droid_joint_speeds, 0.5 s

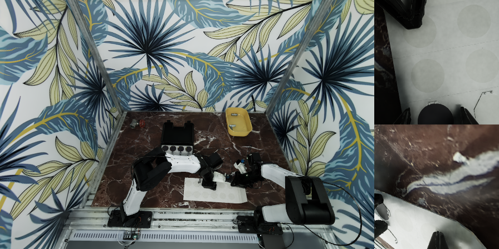R joints 2 79 30 -36 -31 5, 185 -210 14, 2 51 -86, -2 -86 -51, 0. L joints -60 117 76 -28 16 39, 181 -109 16, -9 -43 -90, -98 21 0, 49. Camera -145 32 870, 66 2 -75, 4 -100 1

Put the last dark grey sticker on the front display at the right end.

[0.01, 0.00, 0.00, 0.00, 0.01, 0.01, 1.00, 0.01, -0.01, -0.02, 0.00, 0.01, 0.01, 0.47]
